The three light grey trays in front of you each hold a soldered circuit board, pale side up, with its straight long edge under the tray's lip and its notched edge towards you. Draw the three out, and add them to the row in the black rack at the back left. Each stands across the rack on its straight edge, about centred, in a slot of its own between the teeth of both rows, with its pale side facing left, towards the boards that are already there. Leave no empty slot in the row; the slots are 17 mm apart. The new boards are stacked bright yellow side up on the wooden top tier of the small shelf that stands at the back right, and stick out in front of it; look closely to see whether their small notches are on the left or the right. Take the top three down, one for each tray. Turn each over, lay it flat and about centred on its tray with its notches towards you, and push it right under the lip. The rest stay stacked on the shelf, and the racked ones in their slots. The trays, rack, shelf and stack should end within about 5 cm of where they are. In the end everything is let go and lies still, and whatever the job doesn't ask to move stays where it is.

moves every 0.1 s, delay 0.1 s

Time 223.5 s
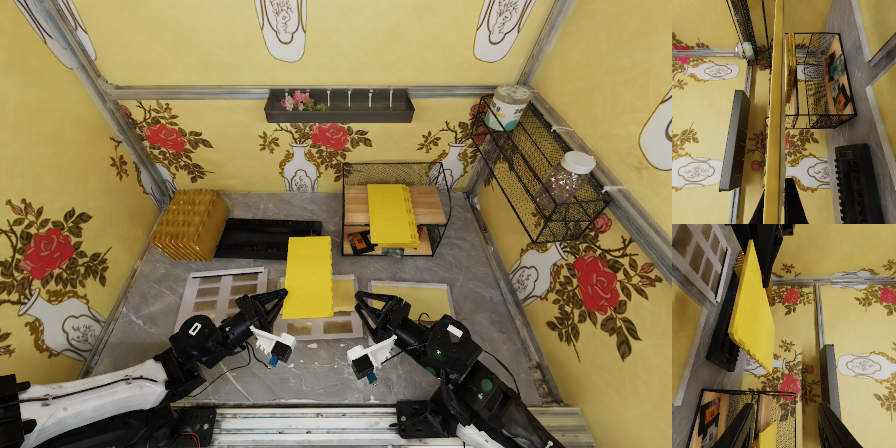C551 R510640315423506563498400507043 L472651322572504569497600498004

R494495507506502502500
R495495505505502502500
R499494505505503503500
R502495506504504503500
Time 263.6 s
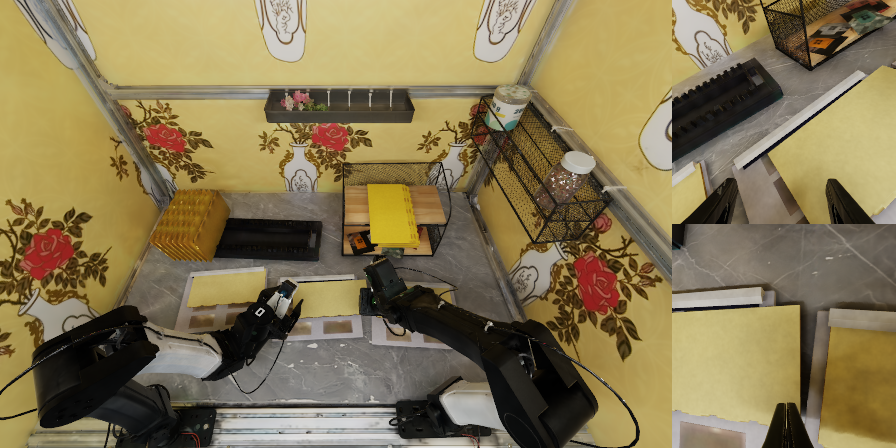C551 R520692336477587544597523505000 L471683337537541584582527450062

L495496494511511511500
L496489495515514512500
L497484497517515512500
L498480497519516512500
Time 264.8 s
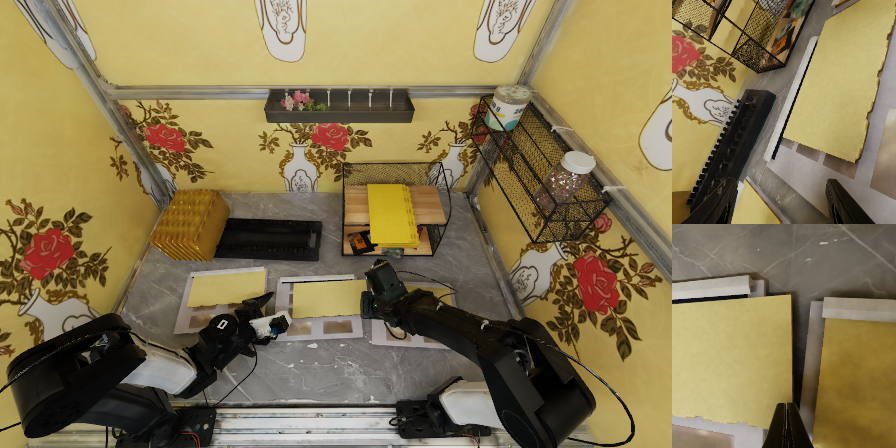C551 R521695335478588543597523504000 L462684330554534577535574443062

R501506501 L503485493519519514500
R501506500 L504487495519519514500
R502506498 L506488497520519514500
R501506498 L507491498519519514500
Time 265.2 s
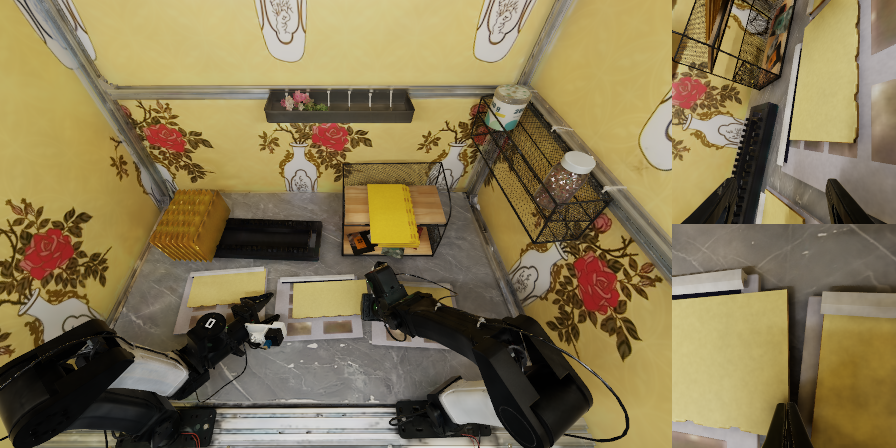C551 R522697335478587543597523504000 L460682328561532573514586450062

R502507497 L509494500519520514500
R502507496 L510498502518520515500
R503508495 L512498505519520515494
R504509493 L514494507520520514494
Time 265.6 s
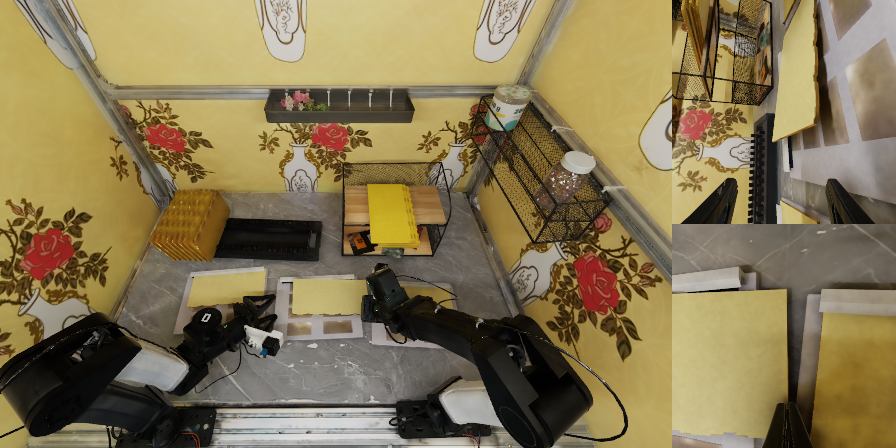C551 R522698335477586545597523505000 L460685328567534566492592462061

R505509492 L514494506520519513494
R505510491 L512496505518518512500
R505510490497500498500 L510498504514515510500
R505510490497500498500 L509499504513514510500
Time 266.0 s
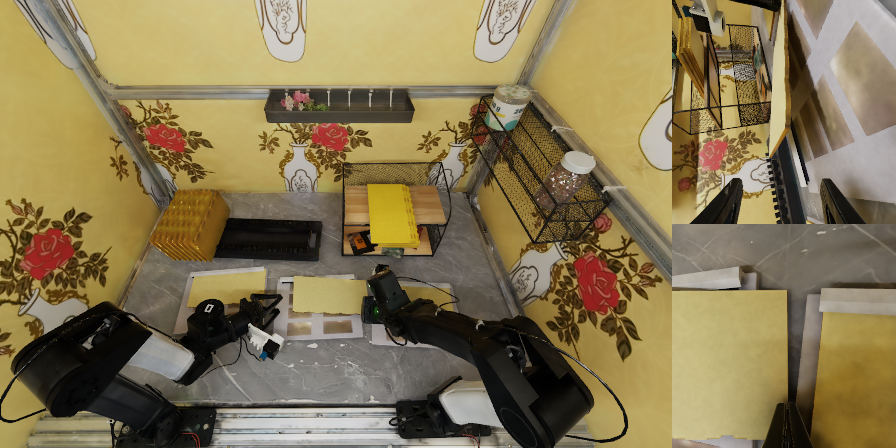C551 R522699335476585547597525505000 L462685330573533560474594479054

R505510490496500497500 L509501504513514511500
R505510490496500497500 L507503504511513510500
R505510490496500497500 L505503502507509507500
R505510490496500497500 L504501501504506504500
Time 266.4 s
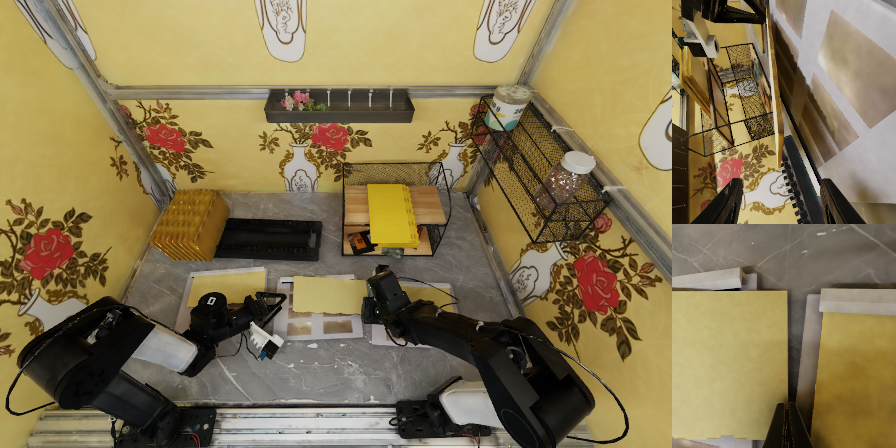C551 R522699335476585547597525505000 L464685332576534555463593494054

R505510490496500497500 L503500500502504502500
R505510490496500497500 L503499501501503501500
R505510491496500497500 L503498502
R505510490496500497500 L503497502
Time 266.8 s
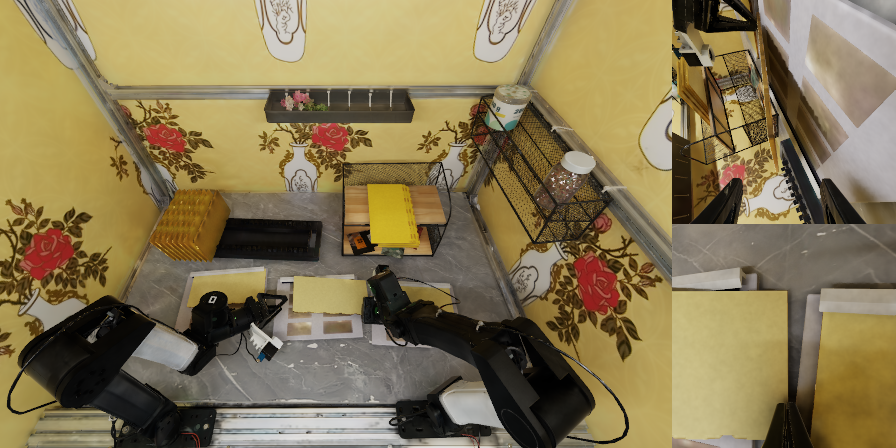C551 R522699335476585547597525505000 L464686331576536554459591497054

R505510490496500497500 L502496502
R505510490496500497500 L501498501
R505510490496500497500
R505510490496500497500
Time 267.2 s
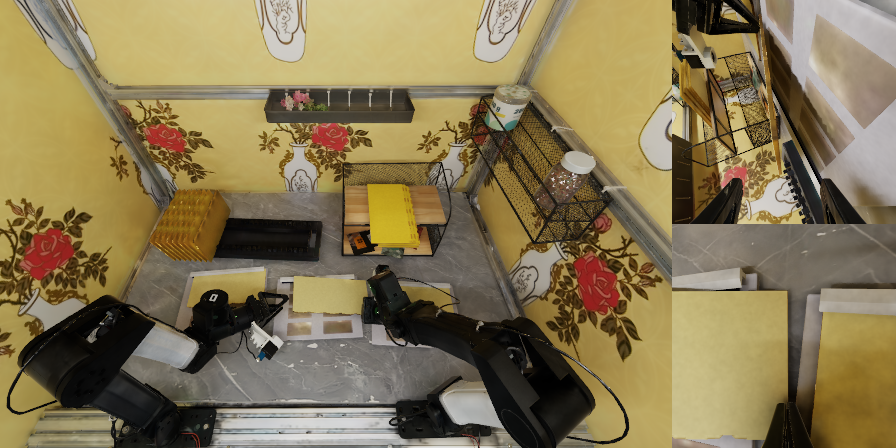C551 R522699335476585547597525505000 L464686332577536553460591498054

R505510490496500497500
R505510490496500497500 L507502502500500497500
R505510490496500497500 L515506503501500495500
R505510490495500497500 L522506504501500495500
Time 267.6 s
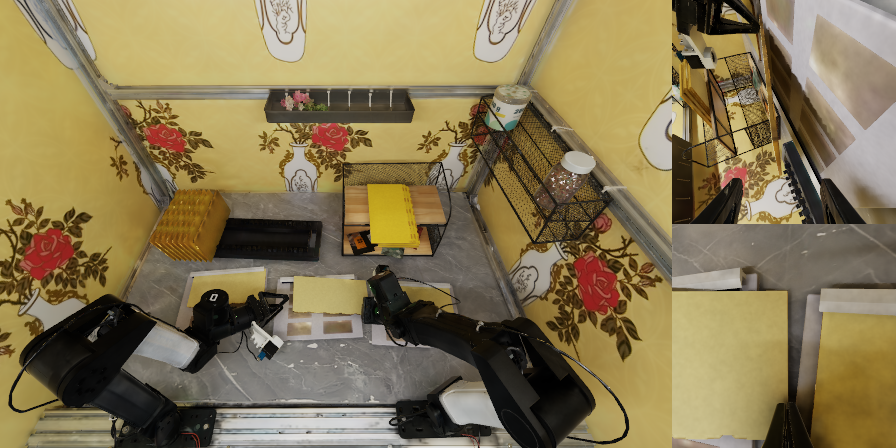C551 R522699335475585547597525505000 L465687332578535552460592497054

R505510490495500497500 L526500505502500496500
R505510490495500497500 L527491508504498496500
R505510490495500497500 L526492509503497496500
R505510490495500497500 L516496506501496496479
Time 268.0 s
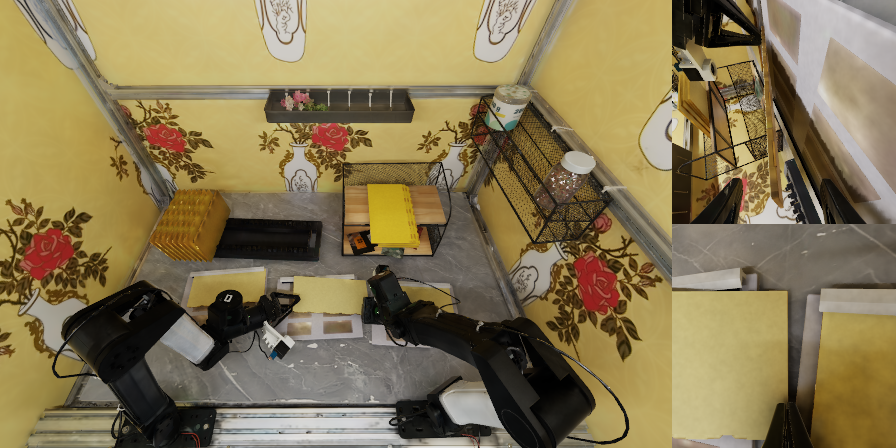C551 R522699335475585547597525505000 L473688333580533550462593499054

R505510490495500497500 L507495504499496495479
R506495488496500496500 L502493503500496494473
R507481485496500496500 L503493502500497493483
R507473484496500496500 L502495501500498494491
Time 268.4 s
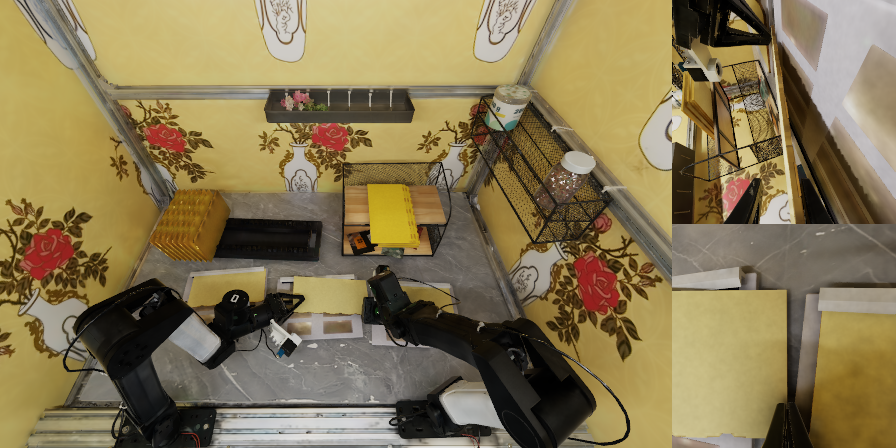C551 R523698334476585547597524505000 L476687334580530551465594499022

R508471483501494493500 L502497500500498495482
R508475482505489489500 L502496500501498496482
R511480478508484485500 L501496499501498497495
R512483478510481483500
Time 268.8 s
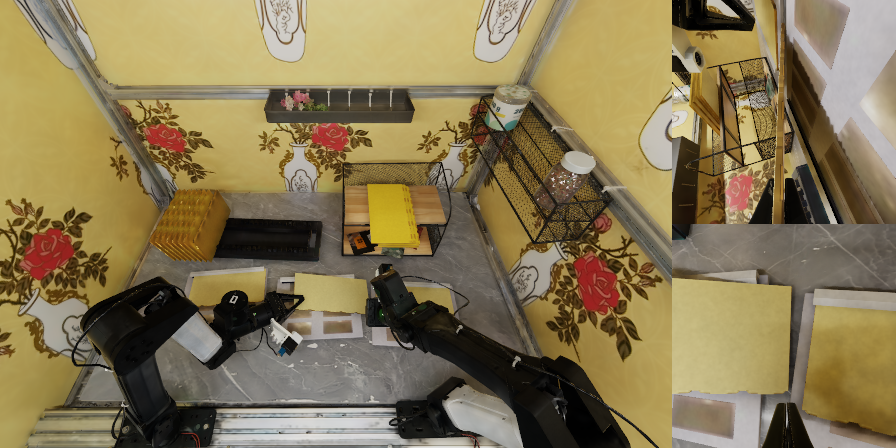C551 R524689330477584549597520511000 L477686335581527552469595499004

R515489479509481481514 L500485498500499493500
R516492481509482481506 L499470499500499487496
R514496486506486484500 L500467500501499486496
R515496489507485484500 L492460500499496482496
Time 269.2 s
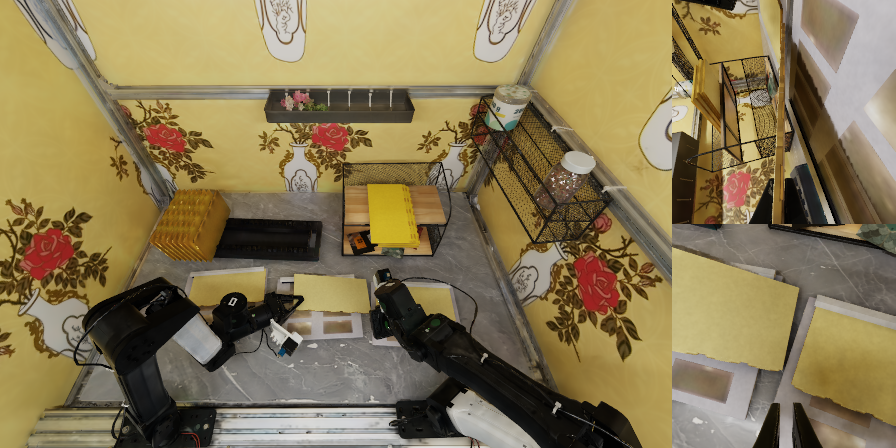C551 R527683325479580556596505529005 L477685334581525553473596496004

R517495491509483483500 L484459500496493479496
R519493493511481482506 L473463500492489478496
R521492496512480481506 L468467503490486478496
R523494500512480480508 L466470505488485478496
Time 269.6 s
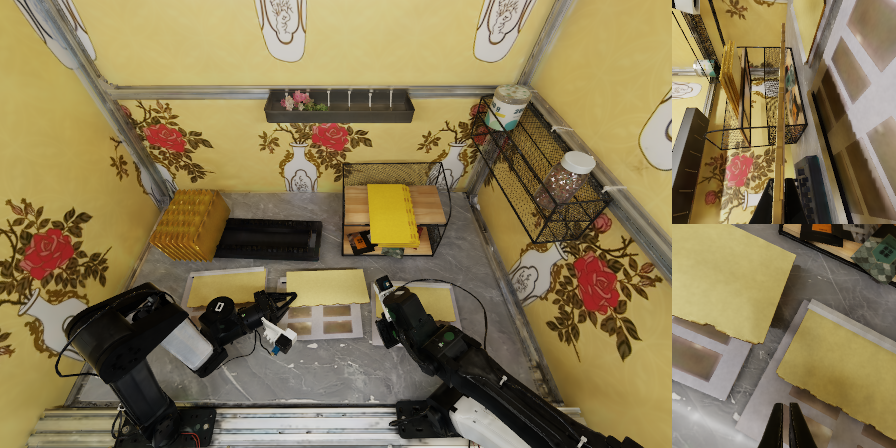C551 R531680323480576561590489543005 L472677333581516557489599488004

R524496502511479480506 L466472507488484478496
R522497503511477480509 L466474510488483478496
R518496504510475482506 L466477512487483478496
R514496504511472482508 L466479515487483478496
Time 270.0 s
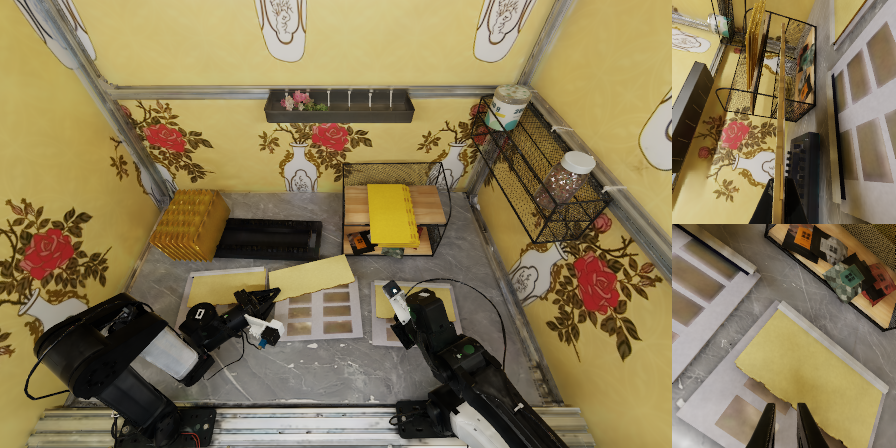C551 R542678325486571569580467551015 L463672334573510568511596474004

R511494505512471483506 L465481517486483478496
R508492506513470484509 L466486518485483479496
R506489507514469484506 L466490518483484480496
R505487508515468485508 L467494519482484480496
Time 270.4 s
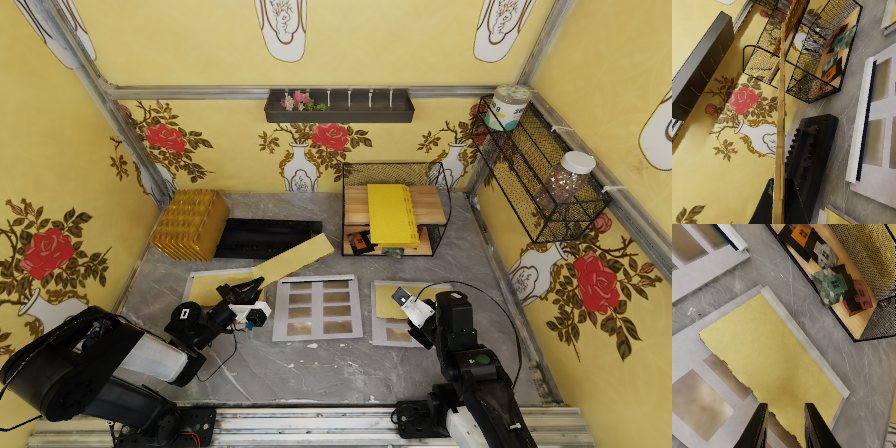C551 R551678327486567573564450559026 L453666338562505578535588467004

R504487509516467485506 L468495521482484481496
R503487509516467485509 L469495523482484481496
R502488509516466485506 L469493525483484481496
R502486509517467485508 L468493525483483480496
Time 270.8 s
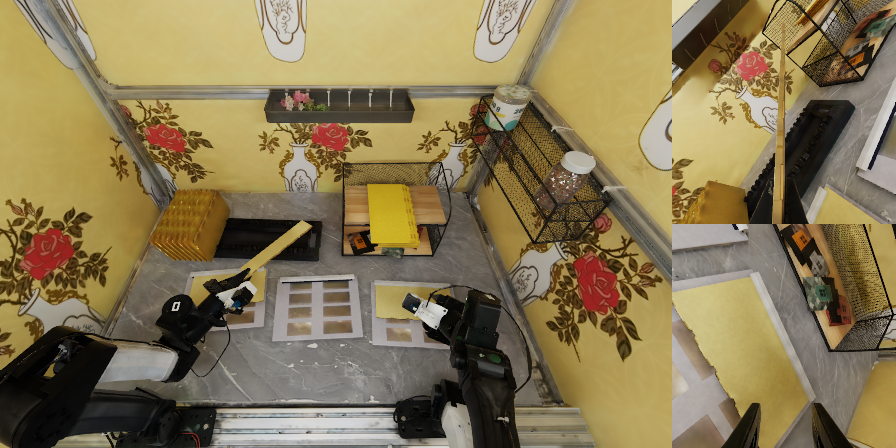C551 R559676329481563576543436564036 L444664344550508586556573461004

R503483510518467485506 L469495525482483480496
R497480509516473489500 L469496524482484481496
R492478508514479492500 L468495523483484481496
R488479506512485496500 L467495522483484481496
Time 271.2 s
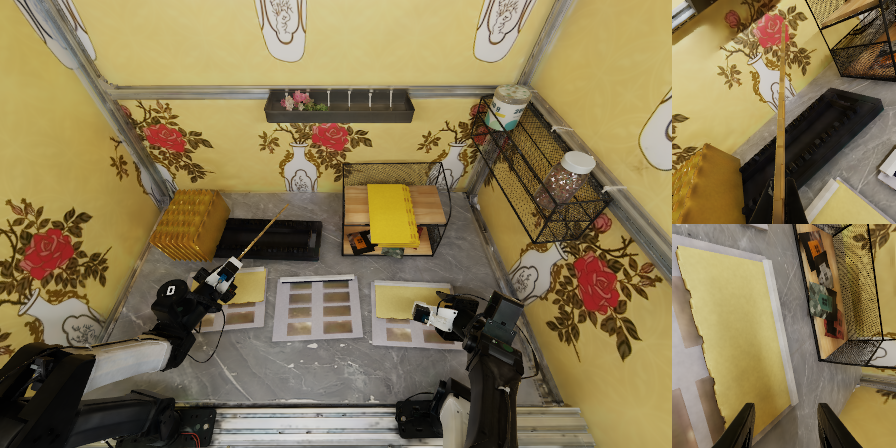C551 R564677331473560575521427565043 L436662352538514591574554461004

R490482504509490498500 L468496521483484481496
R492484504507493500500 L467496521484484481496
R493486504506494501500 L467496520484483481496
R495488503504496501500 L467498518484483481496
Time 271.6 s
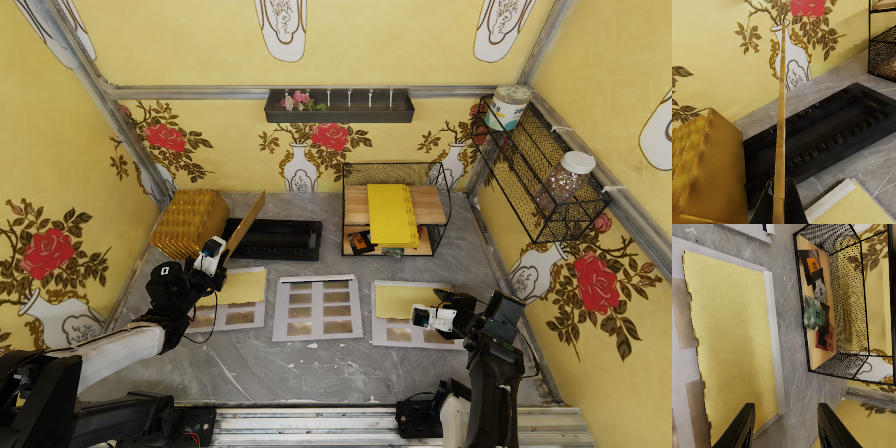C551 R562675332468556576514423563043 L426661359527524593588533467004

R496492502503498501500 L467501517484484481496
R498496501 L476503511488488486496
L478506509488489487496
L481506508489491488496
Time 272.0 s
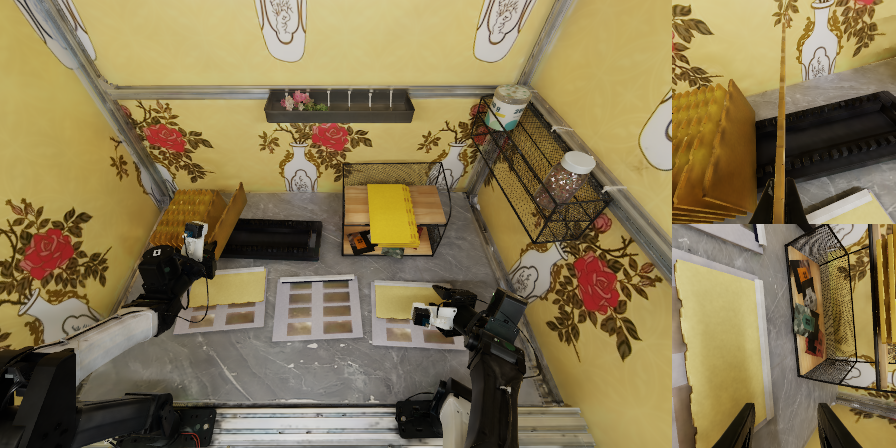C551 R561672332466553578512421560043 L418661364517533593596514478004

L479501511491490489496
L484497509494493492496
L489498507495495493496
L490500506496495494496
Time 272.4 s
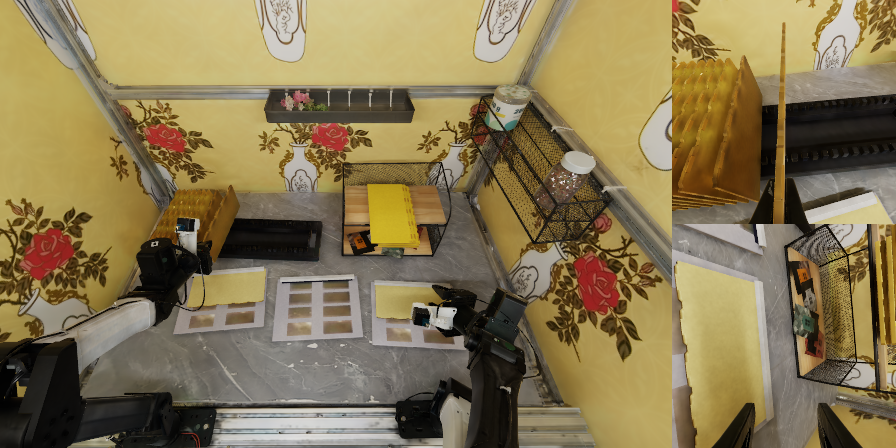C551 R561672332466553577512421560043 L412663366512541590599502486004

L490500506496495494496
L490499506497495494496
L490496507498495495496
L490495508498496495496
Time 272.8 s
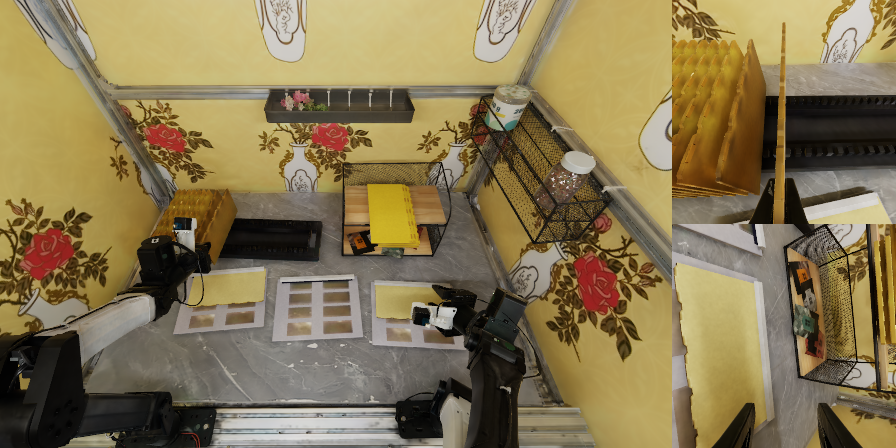C551 R561672332466553577513421560043 L410666367510546588599495491004

L491495508498496496496
L493493506499497497496
L495493504
L496492503
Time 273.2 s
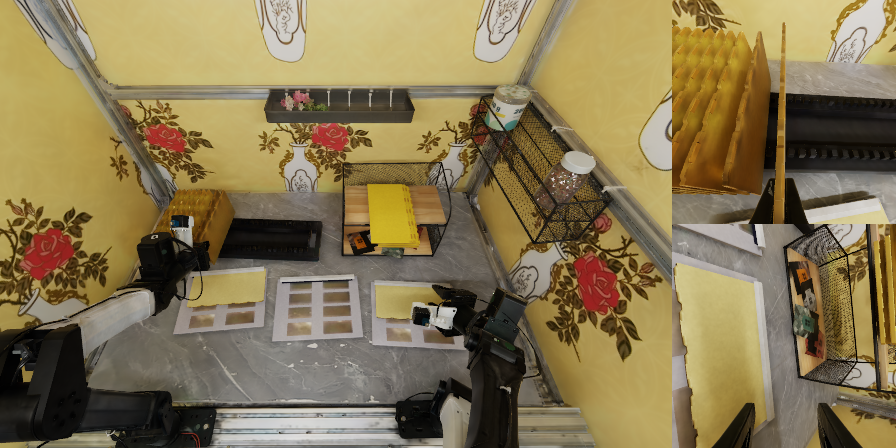C551 R561672332466553577513421560043 L409667368509548587599491494004

L496491503
L496491504
L496490504
L497491504
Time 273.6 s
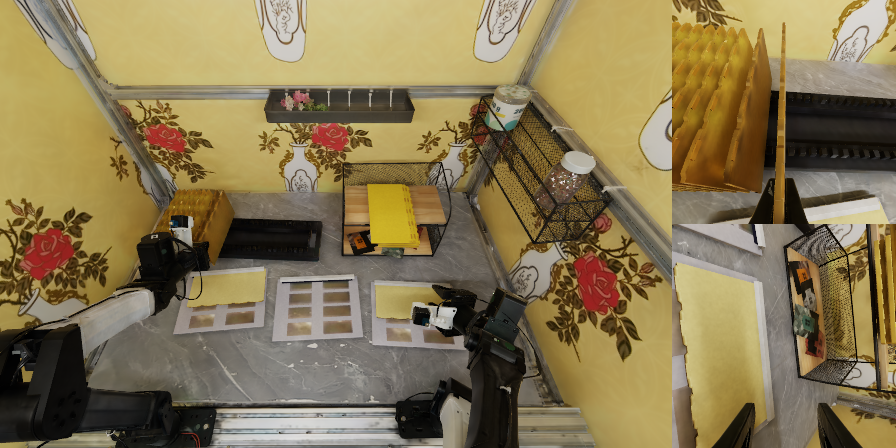C551 R561672332466553577513421560043 L408667368509549587599490495004

L499493502
L500496501
L500498500
L500498500
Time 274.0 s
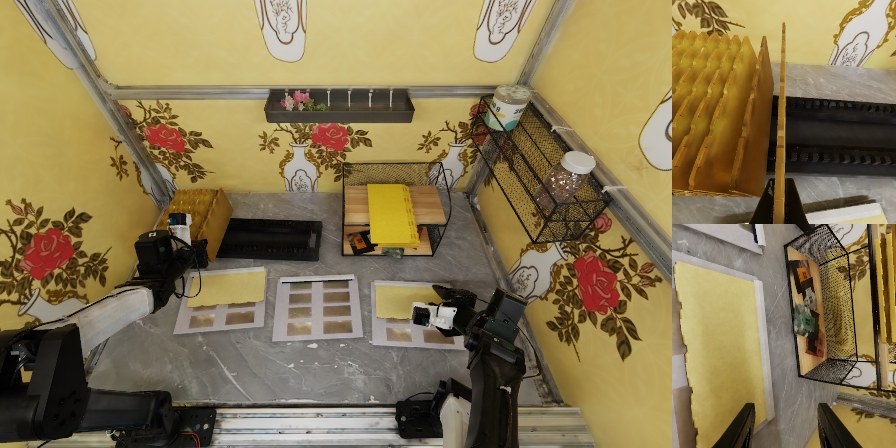C551 R561672332466553578513421560043 L408665369508548587599490496004

L501498500
L500498500
L500498500
L500498500
L500498500
L500498500
L500498500
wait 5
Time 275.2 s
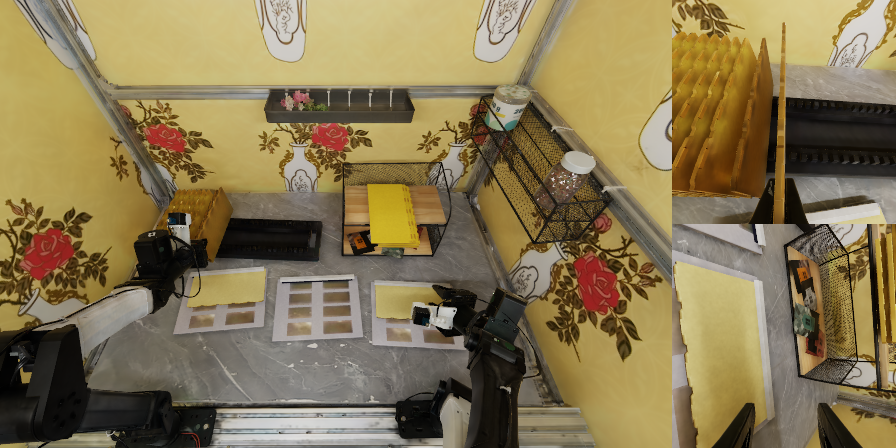C551 R561672332466553578513421560043 L408665369509547588599490495004

hold
L499506497
L498512494499500501496
L498517493
L498521493
L499521495
L500521498
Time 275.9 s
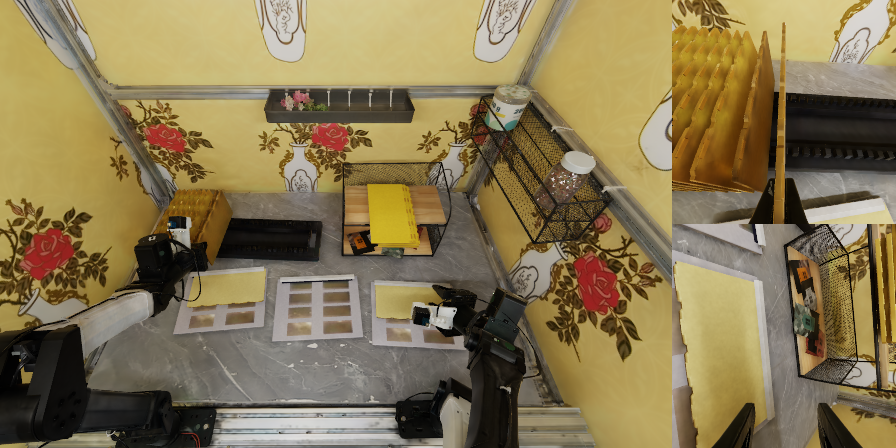C551 R561672332466553578513421560043 L407667368508547588600491495004

L499522500
L499523500
L497519503
L496515505
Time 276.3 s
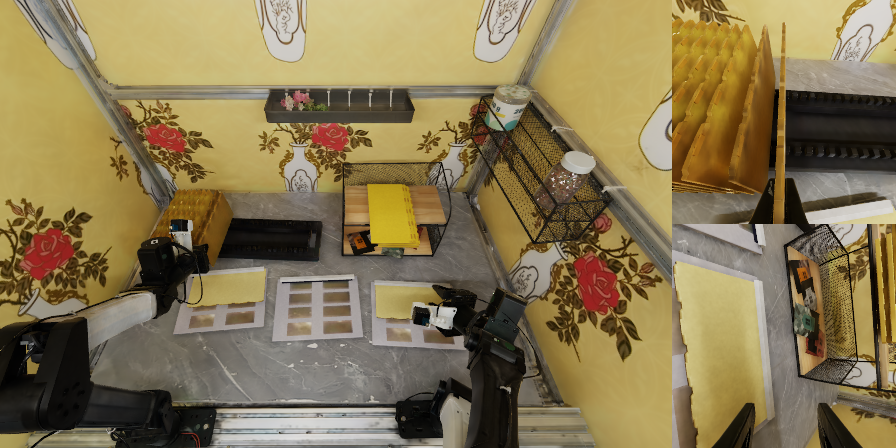C551 R561672332466553577513421560043 L407670368508547588600492495004

L495514506
L495513507
L495508510
L494505511
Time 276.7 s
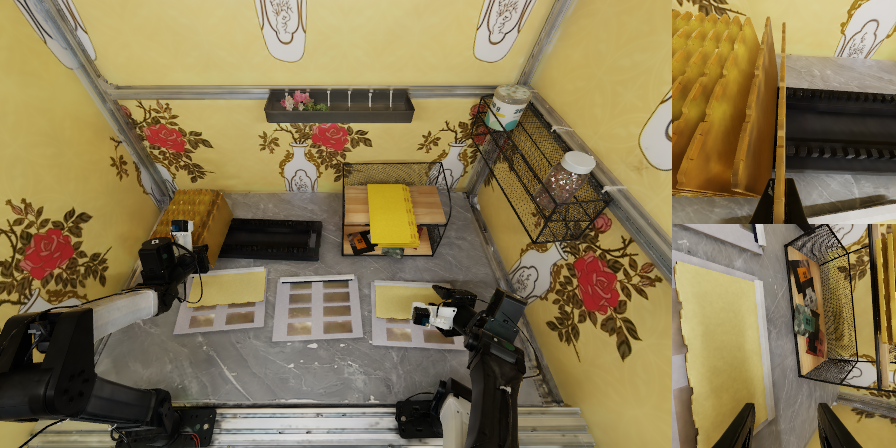C551 R561672332466553577513421560043 L406672370508548587599491495004

L494506511
L494506511
L498507509
L501508508500499501496
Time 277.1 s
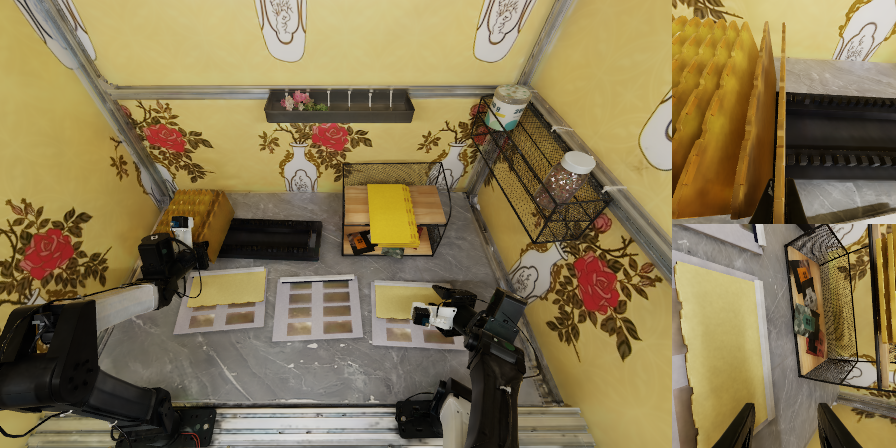C551 R561672332466553577513421560043 L405672373511547587599490493004

L503508506
L502508505
L501507504
L500506504
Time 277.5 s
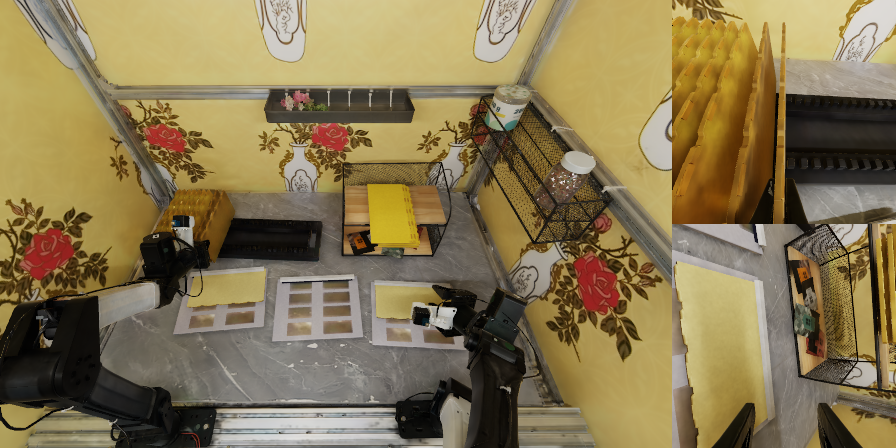C551 R561672332466553577513421560043 L405672374510547588599491493004

L500506503
L500506503
L500506504
L500506503
L500504501
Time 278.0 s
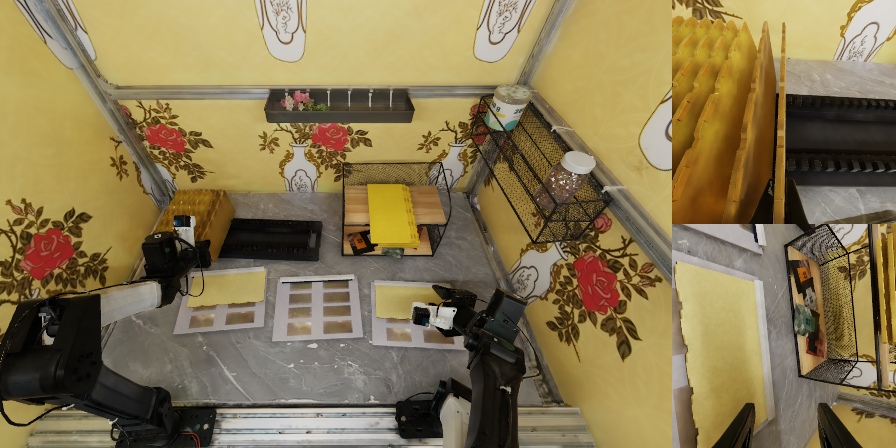C551 R561672332466553577513421560043 L406673375510547588599491494004

L499504499
L499503499
L499503499
L499503499
L499503499
L499503499
L499503499
L499503499
L499503499
L500503499
L500503499
L500503499
L499503499
L499503498
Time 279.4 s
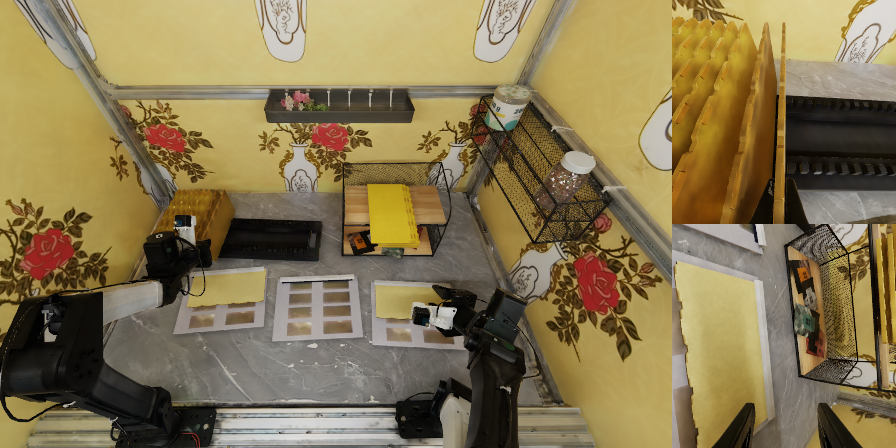C551 R561672332466553577513421560043 L406673375509547588599491494004

L500503498
L500503498
L500503498
L499503499499500498496
L500504499500500497496
L500505499500500495496
L500505499500500494496
L501504498499500494514
L501504497499501495511
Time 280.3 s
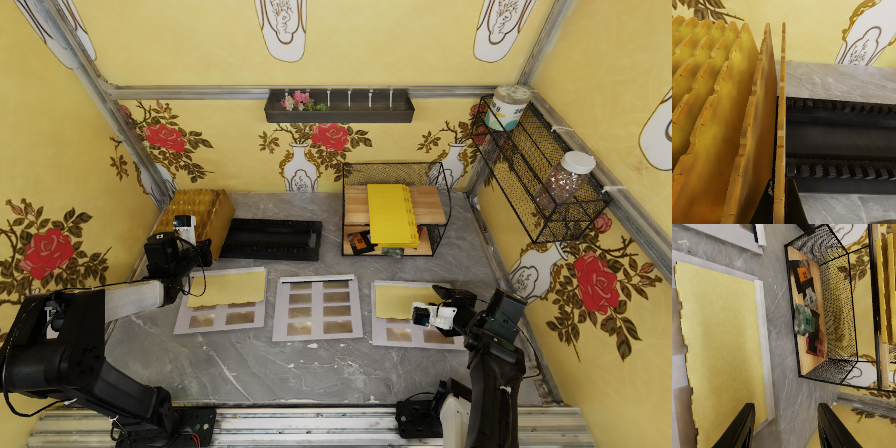C551 R561672332466553577513421560043 L406674376509546589599489495005

L501503497499501496508
L502500497500501497500
L502498498500502497500
L502498498
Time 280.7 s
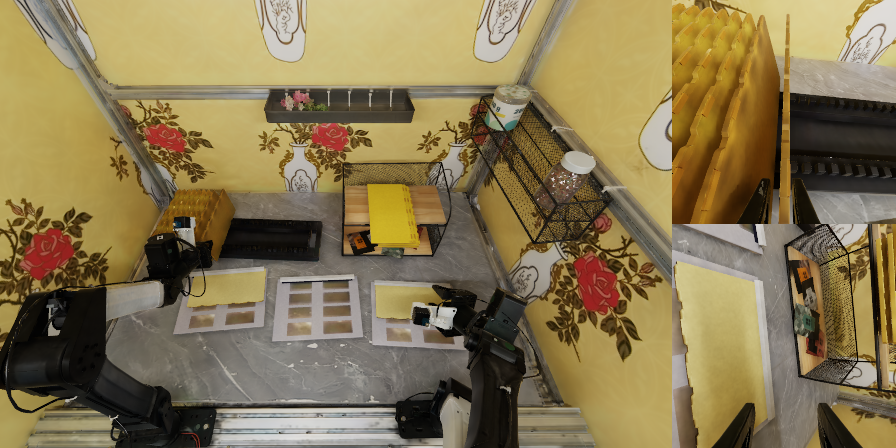C551 R561672332466553577513421560043 L405675375509547588599487497015

L501490487
L500483475
L499476465
L498470463503501501500
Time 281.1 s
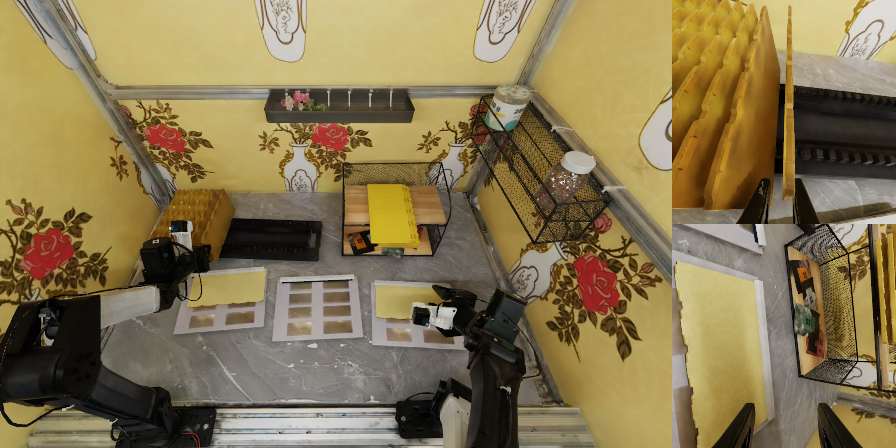C551 R561672332466553577513421560043 L404674370510548587599485497015

L509473469505504505500
L520479474506507508500
L533484485508510513500
L541484493511511517500
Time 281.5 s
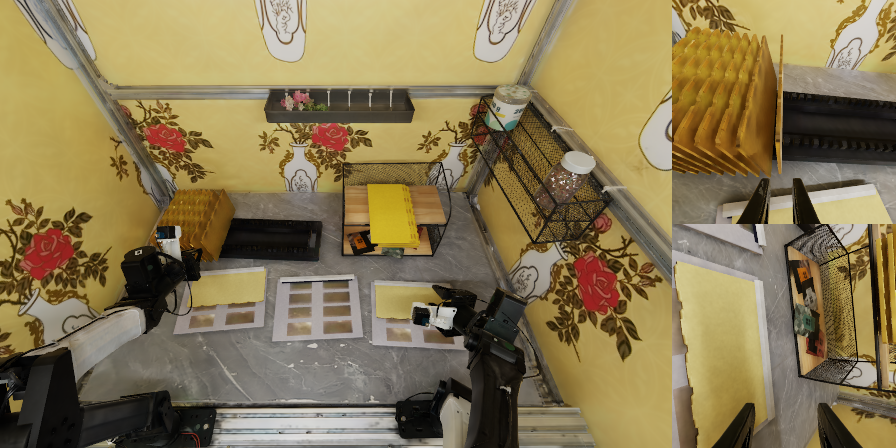C551 R561672332466553577513421560043 L407665361511542590599488493015

L530487499510508515500
L527481502513506516500
L528474504517506517500
L524475504515505514500
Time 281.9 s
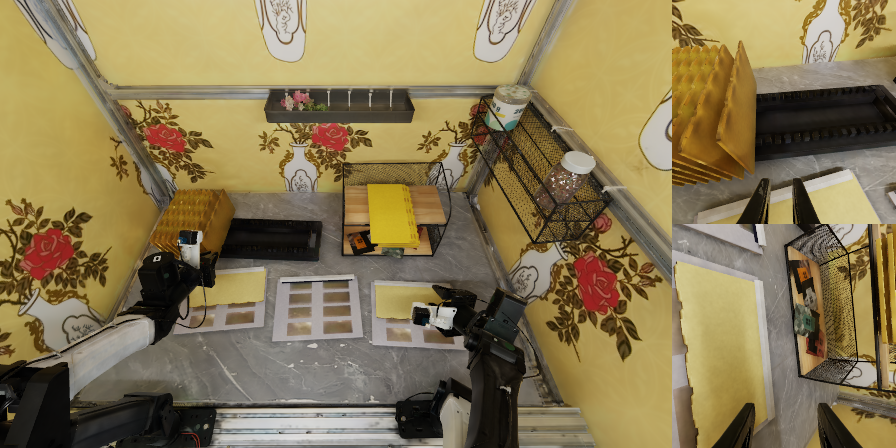C551 R561672332466553577513421560043 L419665359517539591598502481015

L527473504517506515500
L529472504518506516500
L525477503515505513500
L528478503515506514504
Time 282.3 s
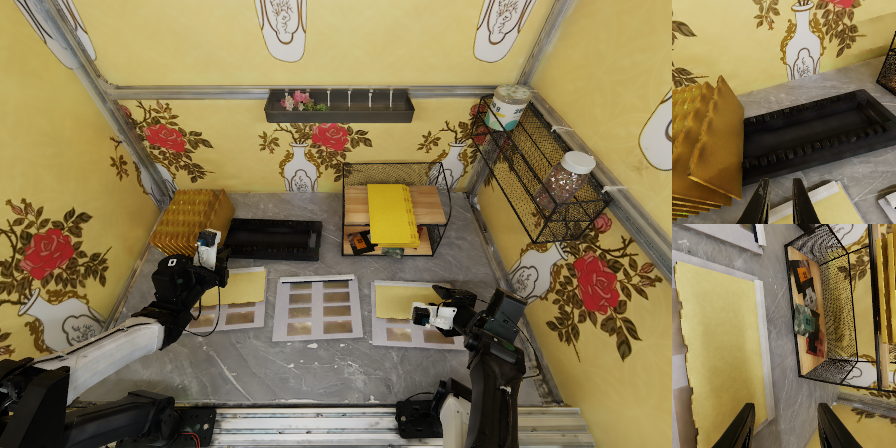C551 R561672332466553577513421560043 L429660359521530593595517473015

L529479504516506516500
L525481503514505514500
L529478503516506514500
L531474504518506515500
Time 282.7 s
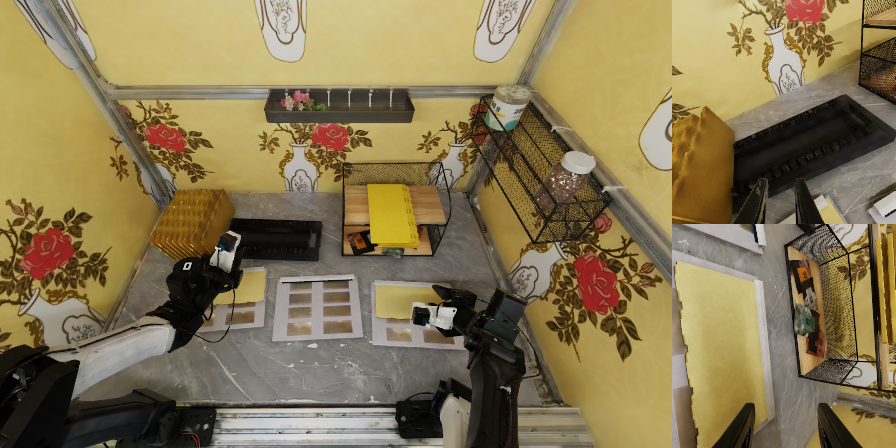C551 R561672332466553577513421560043 L438658359526524594589532468018

L527476504515505512500
L531474505517506513500
L534468507519507514500
L530470507517506511500
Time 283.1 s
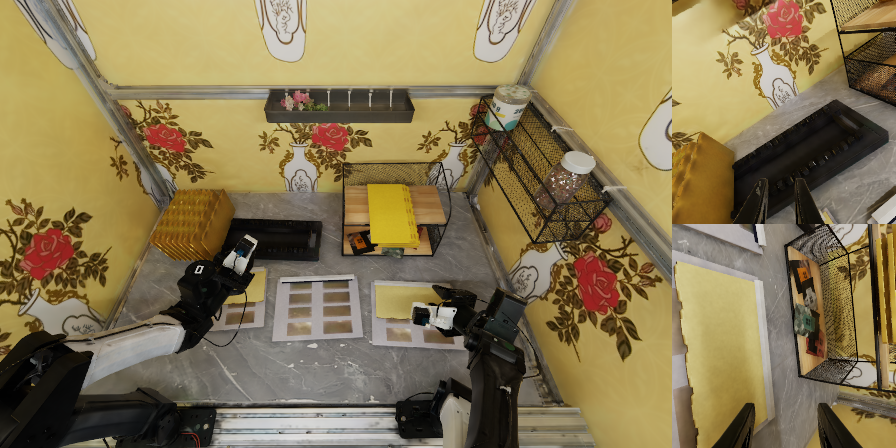C551 R561672332466553577513421560043 L447657359530519593581546464018

L533470506518507512500
L535470506519507513500
L531474505516506511500
L534474505517507512500
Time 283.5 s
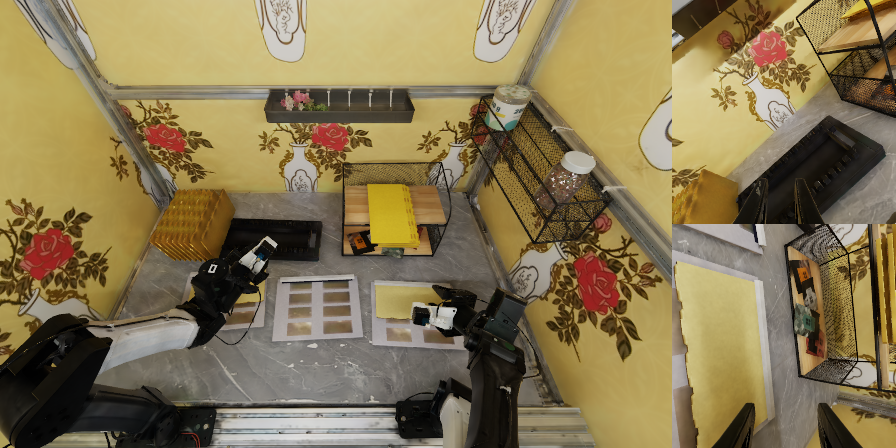C551 R561672332466553577513421560043 L457654360537512592571560463018

L536473505519507513500
L532476505516506510500
L536477504517507511500
L538475504518508513500
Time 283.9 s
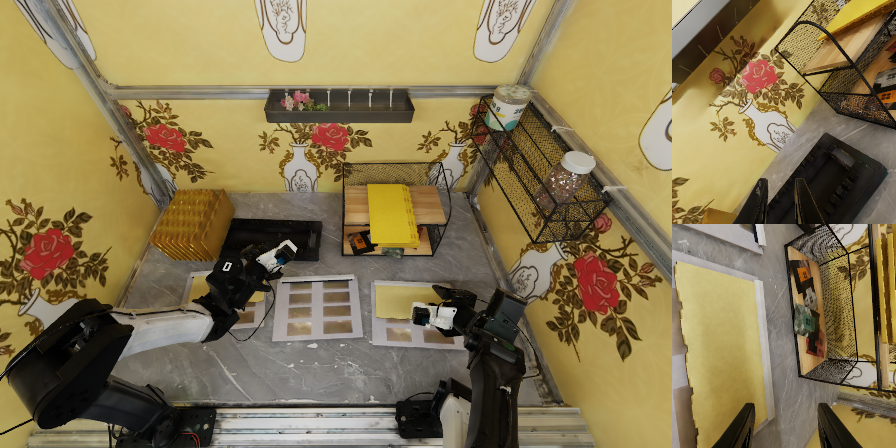C551 R561672332466553577513421560043 L467652361543507590559573465018

L533477504515507510500
L536478503516508511500
L540480503517510513500
L535483502514509511500
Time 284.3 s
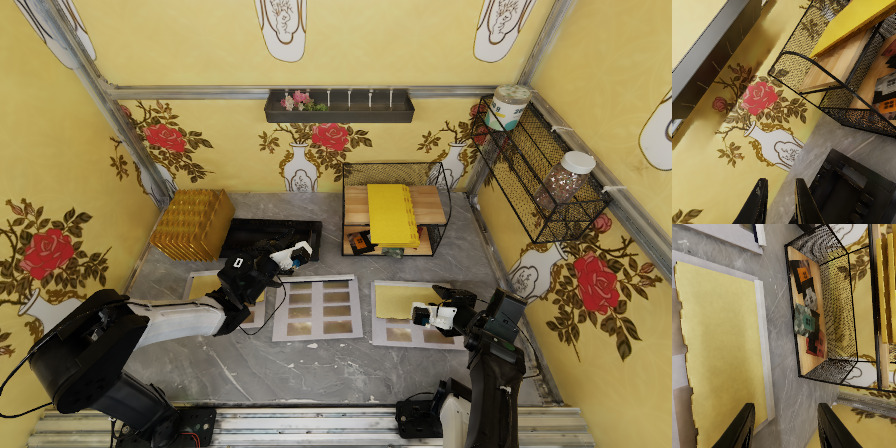C551 R561672332466553577513421560043 L475649363549503587548583471018

L540483501515510512500
L542482501517510513500
L537484501514509510500
L540486501515510512500
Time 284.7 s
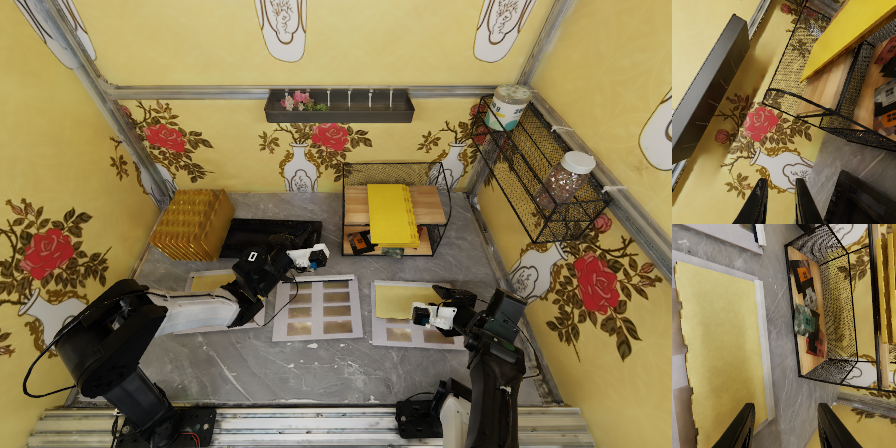C551 R561672332466553577513421560043 L486647365556500583535591477018

L542486501516510514500
L537487501513509511500
L538491499512509512500
L535494498511509513500
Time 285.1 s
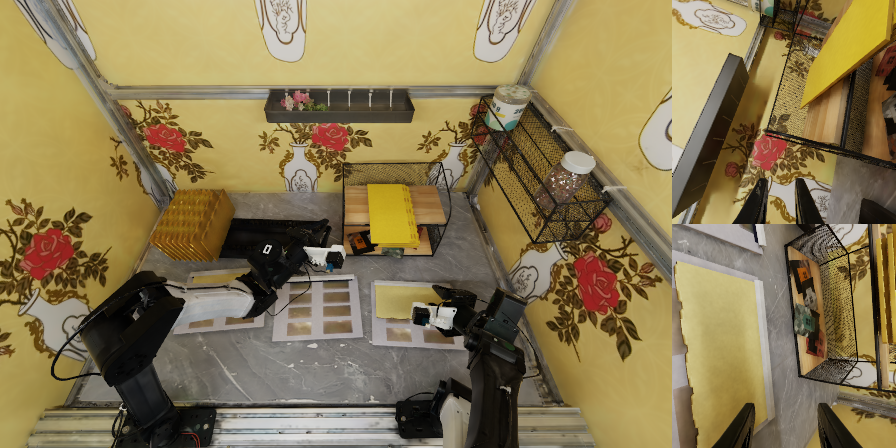C551 R561672332466553577513421560043 L496644366563496577523596486018

L536495500511509513500
L528497498509507510500
L525498498507506509500
L523499498506506508500
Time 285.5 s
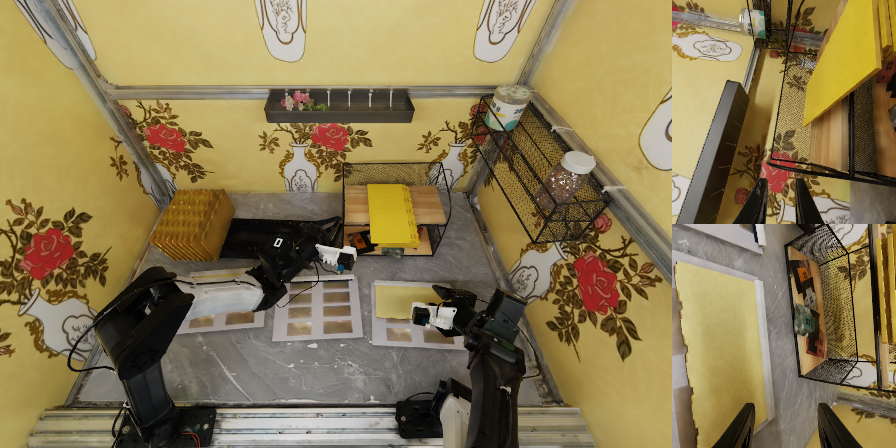C551 R561672332466553577513421560043 L503643367568497573512599493018

L524497499506506507500
L522497498506505506500
L520498497505505506500
L519498497505505505500
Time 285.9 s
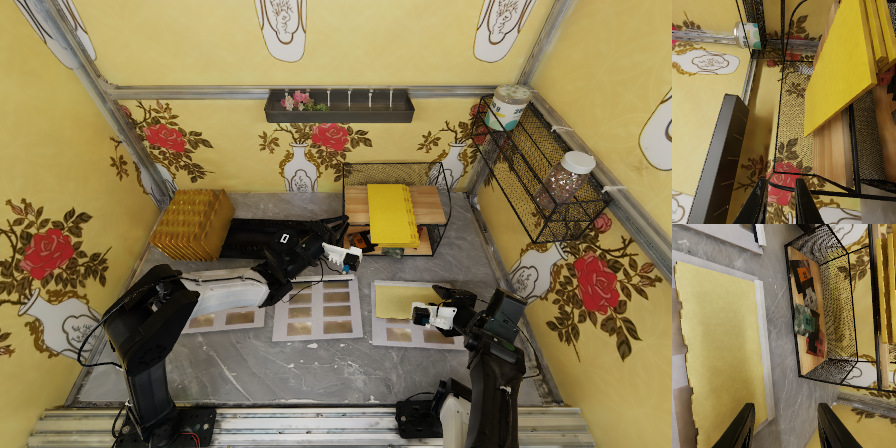C551 R561672332466553577513421560043 L507643368571498570506600497018

L519497497505504505500
L519497497505504505500
L516498497504504504500
L513498497503503503500
